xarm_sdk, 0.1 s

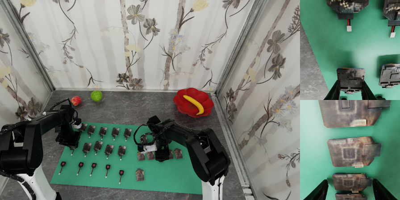R 296 -116 19, -2 -1 -100, 99 10 -2, 70. L 315 341 34, -3 0 -100, -10 -99 0, 33. Camera -99 -41 874, 67 -1 -74, 3 -100 4
right.set_servo_cartesian([295.8, -115.8, 19.3, -179.0, 0.8, 95.7])
right.set_gripper_position(623)
left.set_servo_cartesian([315.1, 341.3, 33.5, 179.9, 1.8, -5.9])
left.set_gripper_position(298)

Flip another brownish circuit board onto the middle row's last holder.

right.set_servo_cartesian([297.9, -114.5, 16.3, -179.4, 0.5, 94.9])
right.set_gripper_position(617)
left.set_servo_cartesian([310.8, 341.2, 28.0, 180.0, 1.7, -5.9])
left.set_gripper_position(199)
